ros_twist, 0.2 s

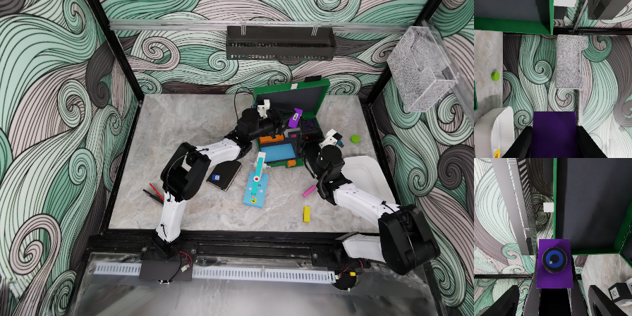R 382 -153 247, 95 30 -1, -1 -1 -100, 68. L 437 -125 244, 45 -89 1, 0 1 100, 40. Camera -159 45 956, 50 3 -86, 3 -100 -1

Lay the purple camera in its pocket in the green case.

right_twist: {linear: {x: 0.000, y: 0.000, z: 0.000}, angular: {x: 0.00, y: 0.00, z: 0.00}}
right_gripper: {position: 0.068}
left_twist: {linear: {x: 0.000, y: 0.000, z: 0.000}, angular: {x: 0.00, y: 0.00, z: 0.00}}
left_gripper: {position: 0.027}
